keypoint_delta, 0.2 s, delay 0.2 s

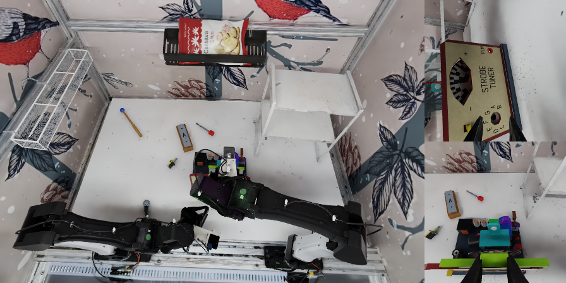R 47 681 337, 5 52 85, 100 0 -6, 25. L -25 808 227, 62 48 62, -17 85 -50, 26. Camera 932, 0 84 54, 100 0 0

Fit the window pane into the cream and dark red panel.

R501506498524498500473498503 L500500500501496502499504498
